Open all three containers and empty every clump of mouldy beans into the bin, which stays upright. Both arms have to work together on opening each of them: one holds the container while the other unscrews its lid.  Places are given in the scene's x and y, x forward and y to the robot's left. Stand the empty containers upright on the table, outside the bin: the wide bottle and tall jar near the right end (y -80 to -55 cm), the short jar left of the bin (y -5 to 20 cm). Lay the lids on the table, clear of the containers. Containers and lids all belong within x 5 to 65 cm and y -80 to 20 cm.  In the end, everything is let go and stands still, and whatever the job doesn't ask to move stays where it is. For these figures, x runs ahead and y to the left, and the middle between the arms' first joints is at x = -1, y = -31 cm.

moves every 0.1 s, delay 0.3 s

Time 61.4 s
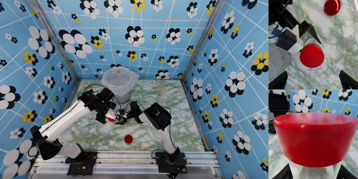C551 R463702338404515477475486596067 L463669330518597514455521413092

R497493493502497502490 L499507498
R497492493502497502490 L499507498
R497492493503497502490 L499506498
R497492493503497502490 L499506498
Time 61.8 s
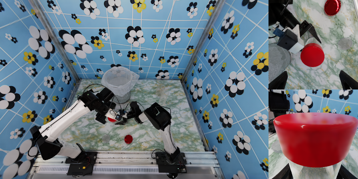C551 R463703338404516477475486596067 L463669331518597514455521413092

R497492493503497502490 L499505498
R497492493502497502490 L500504499
R497492493502497502490 L499504499
R497492493502498502490 L499504499
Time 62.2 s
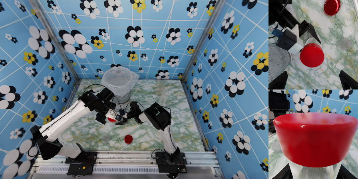C551 R463703338404516477475486596067 L463670330518597514455521413092

R497492493502497502490 L499504499
R497492493502497502490 L500504498
R497492493502497502490 L500504498
R497492493503497502490 L500504498
R497492493502497502490 L500504498
R497492493502497502490 L499504498
R497492493502497502490 L500503499
R497492493502497502490
R497492493502497502490
R497492493503497502490
R498496497501499501490 L502520506498504498500
R500500500500500500490 L504539513496509496500
L504546515496509496500
L507539516499509495500
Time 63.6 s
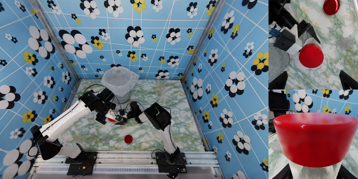C551 R463703338404516477475486596067 L463671330518598513454520413092

R499499498 L510521512502508495500
R499498497 L509511508503505495500
R499497498 L506505505502503497460
R499497498 L503503503501502498460
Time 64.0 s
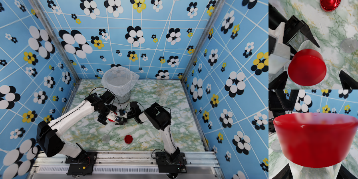C551 R463704338404517478476487596067 L462685333519598506449515415092

R499497498 L501501501500501499477
R499497498 L500501500499501500482
R499497498 L500501500499501500482
R499497498 L500501500499501500482
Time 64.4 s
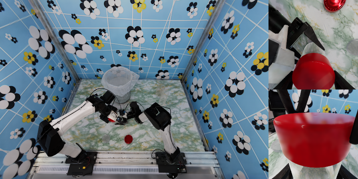C551 R463704338404517478475487596067 L464686335523597508447519417069

R499497498 L500500500498483496490
R499497499 L500500500497465493490
R499497499 L499499501496445489490
R499496500 L499497501495432486490
R499495500 L498496502494424485490
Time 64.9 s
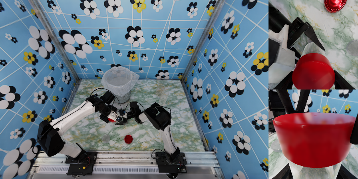C551 R463704338404517478475487596067 L464687335523597508452519414069

R499495500 L498495503494419485490
R499495501 L498493504494421485490
R499495501 L497491504495423485490
R499496502 L497488503497439488490
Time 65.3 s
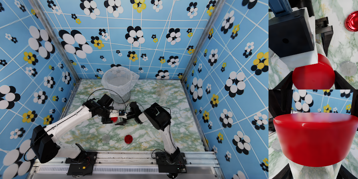C551 R463704337404518477474486596067 L464687335526595519512516402069

R499497502 L496486502499454490490
R499497502 L494472499501471493490
R499497502 L492458495502482496490
R500498502 L489455493503490498490
